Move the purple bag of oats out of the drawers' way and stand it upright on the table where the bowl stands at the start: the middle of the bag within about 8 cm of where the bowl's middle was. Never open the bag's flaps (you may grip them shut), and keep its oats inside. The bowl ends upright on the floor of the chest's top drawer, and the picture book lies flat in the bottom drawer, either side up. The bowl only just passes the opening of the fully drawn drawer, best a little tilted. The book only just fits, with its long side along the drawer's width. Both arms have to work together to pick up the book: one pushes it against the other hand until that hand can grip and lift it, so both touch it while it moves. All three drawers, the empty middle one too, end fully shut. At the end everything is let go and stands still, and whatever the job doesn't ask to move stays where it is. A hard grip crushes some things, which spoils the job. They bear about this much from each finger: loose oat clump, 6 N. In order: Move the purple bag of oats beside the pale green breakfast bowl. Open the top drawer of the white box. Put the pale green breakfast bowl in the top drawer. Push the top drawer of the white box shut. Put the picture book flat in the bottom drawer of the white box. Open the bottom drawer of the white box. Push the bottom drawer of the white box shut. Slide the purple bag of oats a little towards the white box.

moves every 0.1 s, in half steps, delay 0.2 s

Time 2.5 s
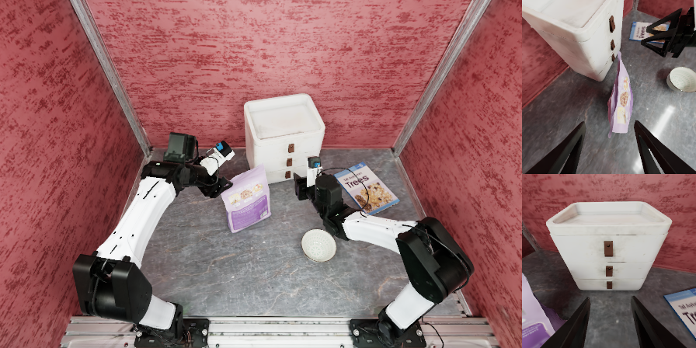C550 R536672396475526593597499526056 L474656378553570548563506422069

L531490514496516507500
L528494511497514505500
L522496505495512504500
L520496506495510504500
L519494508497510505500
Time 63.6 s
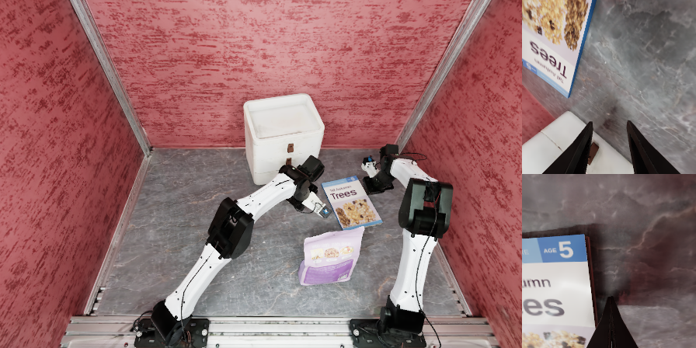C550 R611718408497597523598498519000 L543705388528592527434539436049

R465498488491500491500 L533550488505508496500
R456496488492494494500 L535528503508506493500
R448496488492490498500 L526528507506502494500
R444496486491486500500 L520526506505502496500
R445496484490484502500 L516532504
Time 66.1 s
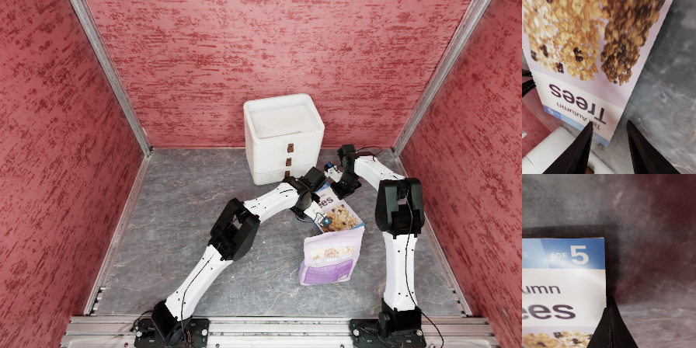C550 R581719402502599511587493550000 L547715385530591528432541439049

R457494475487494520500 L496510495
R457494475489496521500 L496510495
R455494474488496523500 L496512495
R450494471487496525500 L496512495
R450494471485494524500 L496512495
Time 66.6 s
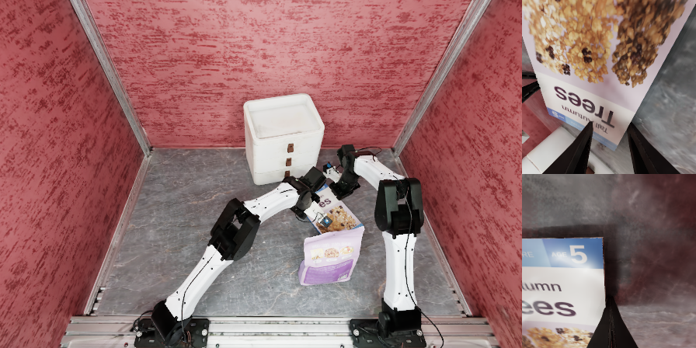C550 R579719400497600507586499550000 L547715386530591528432541439049

R450494471486494522500 L496510495
R450494471487494520500 L496510495
R450494471487494520500 L496510495
R450494471487494520500 L496512495
R451494472487494520500 L496512495
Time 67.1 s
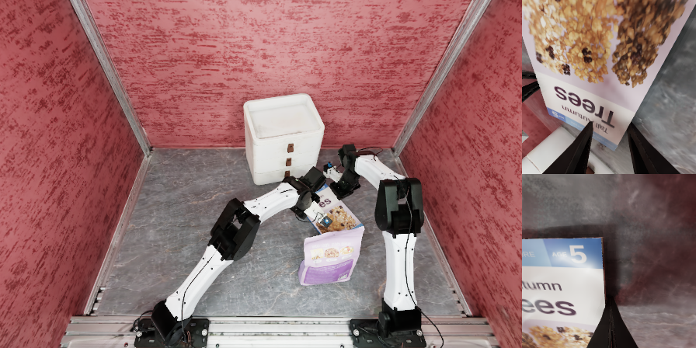C550 R579719400495600507587501550000 L547715386530591528432541439049

R450494471489494521500 L496512495
R450494471489494521500 L496510495
R450494471489494521500 L496512495
R451494472489494521500 L496496495
R450494471489494521500 L496480495
R450494471489494521500 L496464495
R451494472488494518500 L496448495
R456494472489494517500 L499432497
R461494475490494515500 L502418501
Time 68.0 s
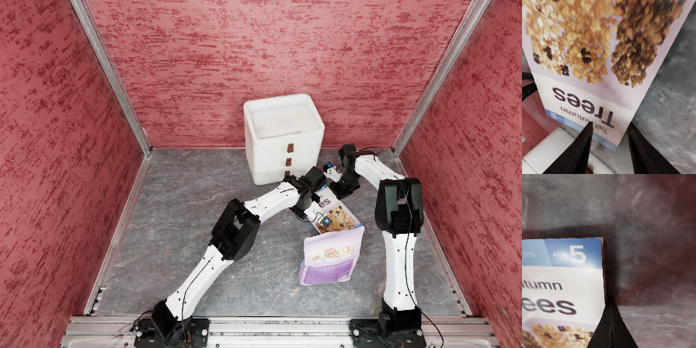C550 R578719400493600506587503550000 L546715385528592526431538438049

R466494479492496511500 L507408504506500494500
R469494481494496511500 L510404507506500492500
R471494482494496511500 L510420507507500490500
R471494482494496511500 L510440507507500490500
R473494483494496508500 L509456505506500492500
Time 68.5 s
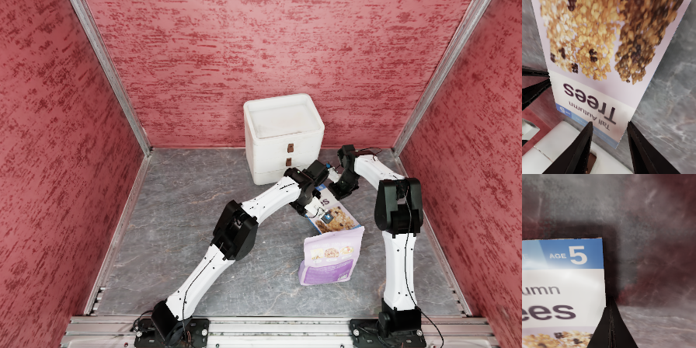C550 R576719399490599504586506550000 L545707384526594524430535438049

R474494484494496508500 L511456506507500490500
R489496492 L509458505506500492500
R502496501 L508456506506500492500
R511496506 L504458505506500494500
R511494506 L504460505506500494500
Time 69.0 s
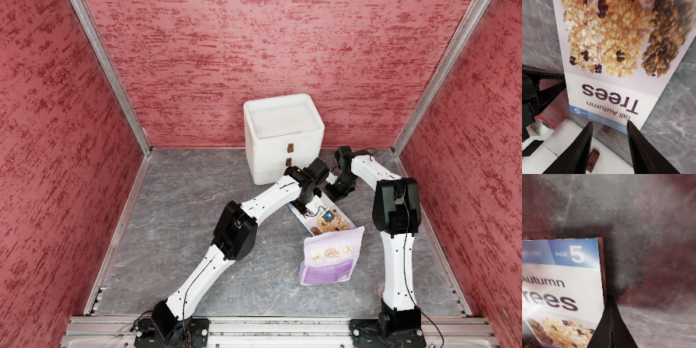C550 R571719396485599499584513552000 L546706384526593524430536438049

R511496506 L502468501503500495500
R508496506 L500472500
R506496506 L500474500
R504496505 L500480500
R504496505 L498490499
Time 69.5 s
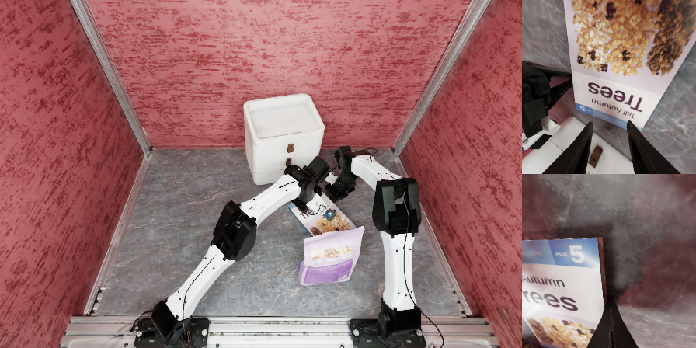C550 R571719396485599499584513552000 L547703385528592526431538439049

R504496505
R504496505 L498504499
R504496505 L498506499
R504496505 L498504499
R504496505 L500504500
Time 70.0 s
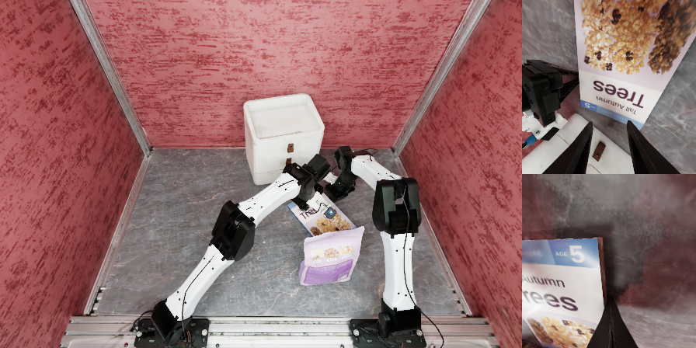C550 R571719396485599499584513552000 L547701385529592527431540439049

R504496505
R504496505 L500504500
R504496505 L500506500
R503496504 L500506500
R503496504 L500506500
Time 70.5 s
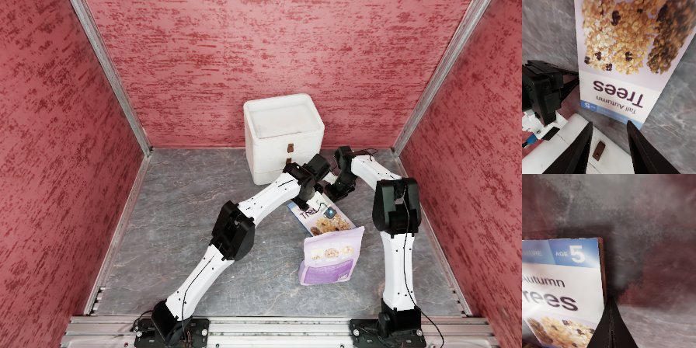C550 R571719396485599499584513552000 L547700385530592526431540439049

R503496504 L500506500
R500496504 L500506500
R503476506 L500506500
R507454508 L500506500
R516444500504498497500 L500506500
R526446485506498492500 L500506500
R541462456510496485500 L500506500
R550470445516494479500 L500506500
R549476454521494477500 L499506502
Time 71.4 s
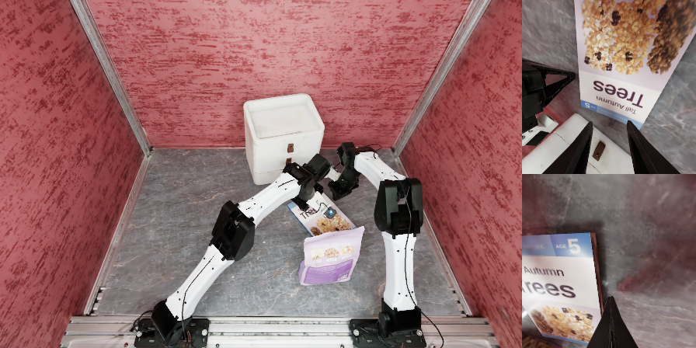C550 R574714396488599500585510552000 L547700385530592526431540439049

R532480487522494484500 L499506502
R519500508521496491500 L500506500
R510516515516498495500 L500506500
R505518507513498498500 L500506500
R502516510512498499500 L500506500
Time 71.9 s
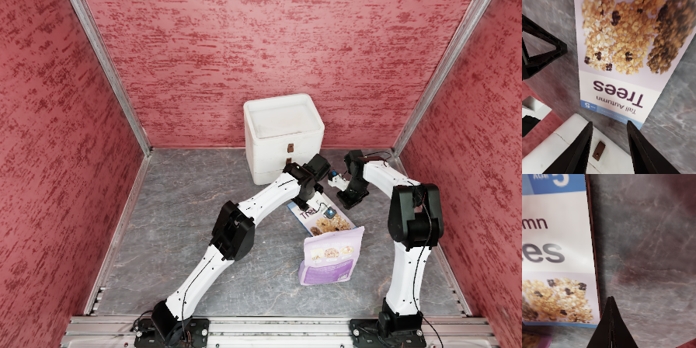C550 R582713386500600504583498555000 L547700385530592526431540439049

R500512513511500501500 L500506500
R497510514510500503500 L500504500
R496508512508500502500 L500506500
R496512507 L500506500
R496516503 L500506500
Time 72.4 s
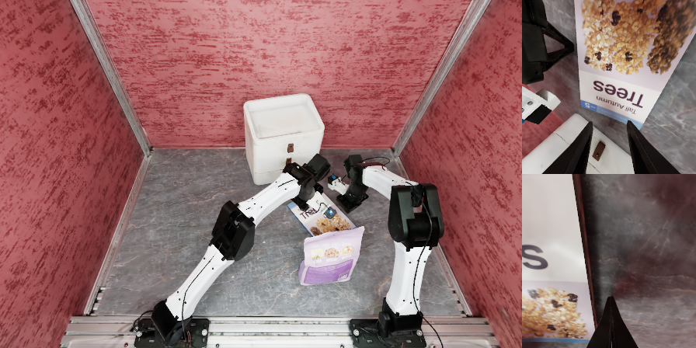C550 R583717386501600507583495556000 L547700385530592526431540439049

R495520502 L500504500
R496522500 L500504500
R496518500 L500504500
R496516500 L499504502
R496514500
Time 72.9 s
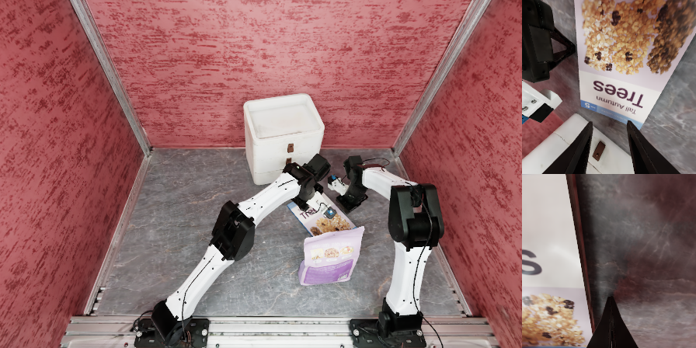C550 R583718387501600509583494555000 L547700385530592526431540439049

R496514498
R495514497
R495514497
R496512495
R496512495
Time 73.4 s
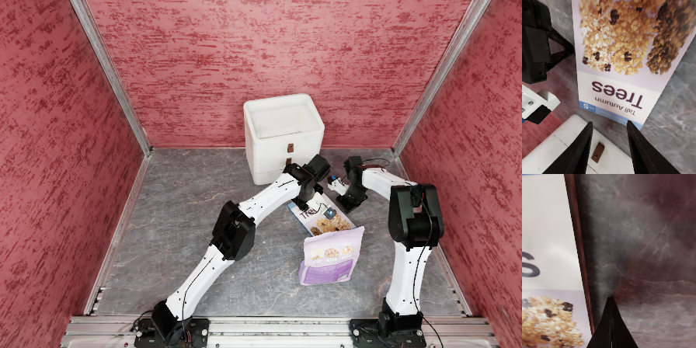C550 R583719387501600510583494555000 L547701385529592526431539439049

R496512495
R496512495
R502490496
R508466498
R506448506
R504430518502500501500
R477438542508500502500
R455458555509500505500
R440482561506502506500
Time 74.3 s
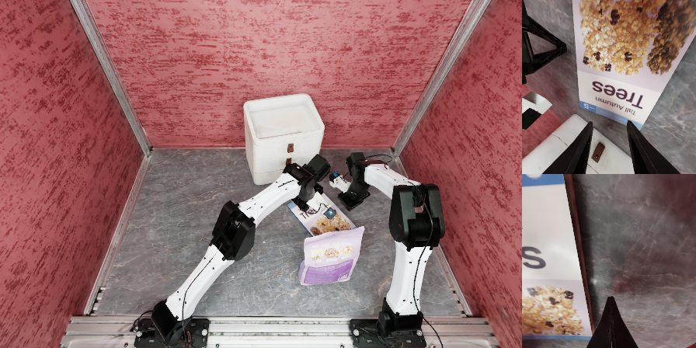C550 R584714389501600509583494555000 L547701385529592526431539439049

R446502542
R447514535497504505500
R455512533499506506500
R457510538502506505500
R468516526502504505500
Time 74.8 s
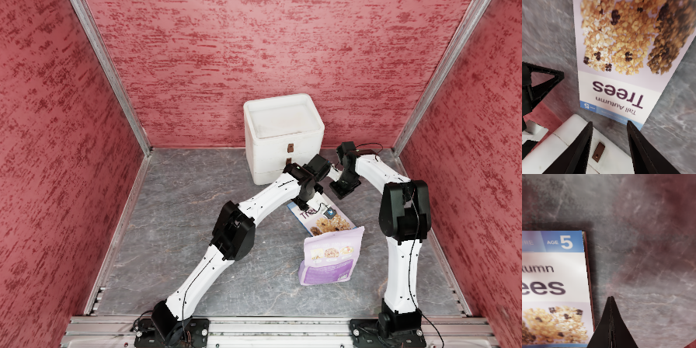C550 R577711399500599513583493556000 L547701385529592526431539439049

R475522509
R482524504
R486524504
R487524502
R487526500
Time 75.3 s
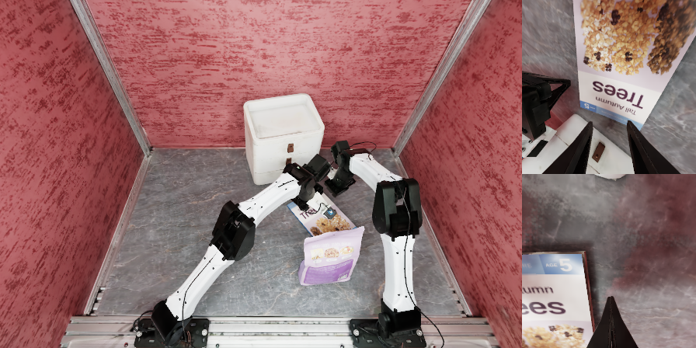C550 R574714403500599514584493554000 L547701385529592526431539439049

R487528500
R487528500
R487530500
R487524500
R487516500
